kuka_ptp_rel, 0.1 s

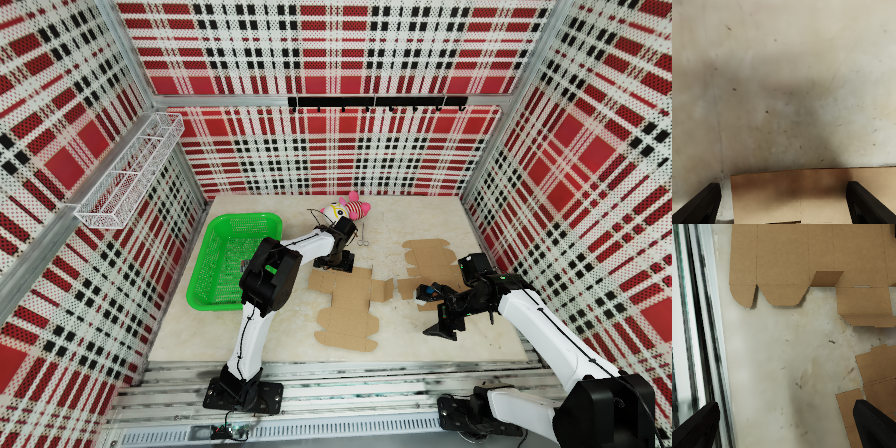R joints 11 71 51 -60 -33 -72, 206 -172 129, 5 57 -82, 100 -9 -1, 86. L joints -28 124 90 -41 -5 -22, 418 96 15, 26 -5 -96, -10 -99 2, 83. Camera -119 70 855, 66 3 -75, 7 -100 2

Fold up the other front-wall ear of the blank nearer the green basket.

R: GRIP(86.5)
L: PTP_REL {A1 -0.03, A2 0.31, A3 0.68, A4 -0.40, A5 0.04, A6 -0.18}
L: GRIP(71.3)
